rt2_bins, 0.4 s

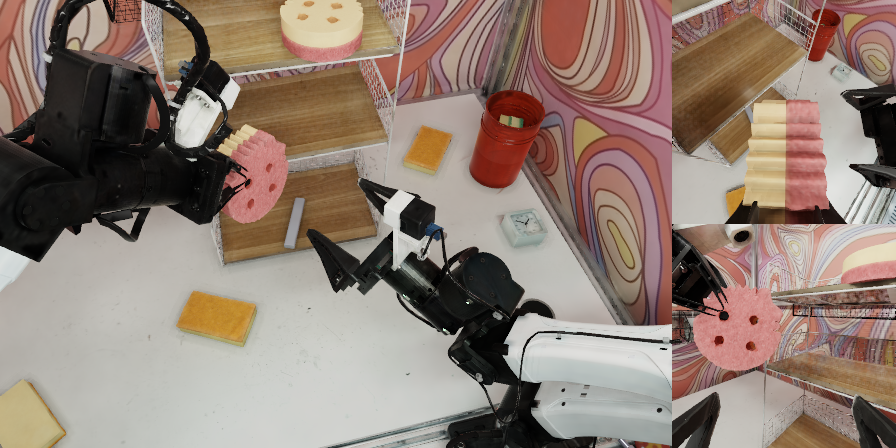R 246 -96 297, 74 59 31, 63 -78 -1, 95. L 275 24 367, 48 -61 -63, -73 -67 8, 28. Camera -123 -9 789, 58 -12 -81, -22 -98 -1

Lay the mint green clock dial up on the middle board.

0 132 95 114 123 142 114 0 128 129 138 146 108 125 255
